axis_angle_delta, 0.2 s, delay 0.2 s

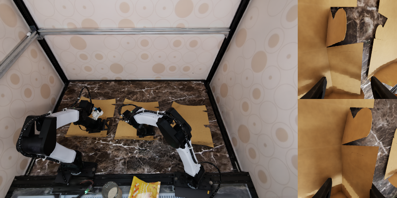R 236 -62 26, 15 -37 -91, 5 -92 39, 54. L 230 228 33, 14 -48 -87, 3 -87 49, 72. Camera -177 -82 887, 62 5 -78, 10 -100 1

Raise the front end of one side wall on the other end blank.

right position: 0.6 -0.4 0.7; rotation: 0.99 0.00 -0.16 8.5; gripper: 8.2
left position: 0.5 0.9 -0.3; rotation: 1.00 0.04 0.05 23.5; gripper: 8.2
